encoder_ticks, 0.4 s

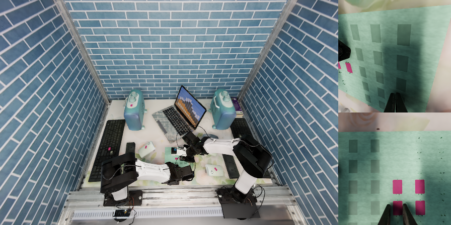R joints 44 100 50 -20 -19 -42, 215 -25 16, 1 46 -89, 100 -2 1, 17. L joints -77 97 48 -31 -23 15, 130 33 15, 41 -6 -91, -91 -1 -41, 0. Camera -129 64 884, 64 -1 -77, -2 -100 0
2549,3186,2617,1820,1831,1572,17,1174,3148,2589,1692,1792,2218,0

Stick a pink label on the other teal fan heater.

2551,3195,2630,1806,1842,1575,0,1174,3178,2574,1708,1850,2215,0
